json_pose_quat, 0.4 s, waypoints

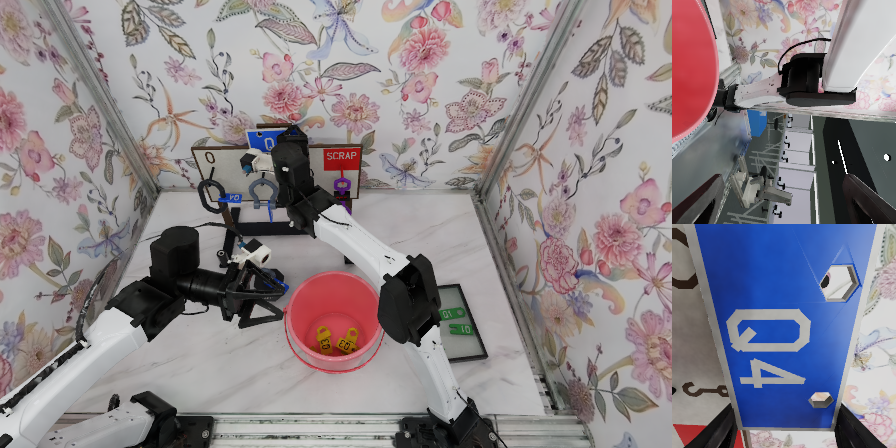R 541 37 375, 100 4 -3, 3 1 100, 66. L 154 45 325, -18 -98 -11, 3 -12 99, 88. Camera -130 -55 880, 64 0 -77, 0 -100 1
{"right": {"position": [0.541, 0.037, 0.375], "rotation": [0.485, 0.494, 0.520, 0.500], "gripper": 0.066}, "left": {"position": [0.154, 0.045, 0.325], "rotation": [0.661, 0.745, -0.050, -0.076], "gripper": 0.088}}

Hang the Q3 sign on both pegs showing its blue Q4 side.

{"right": {"position": [0.552, 0.038, 0.371], "rotation": [0.484, 0.495, 0.520, 0.500], "gripper": 0.025}}
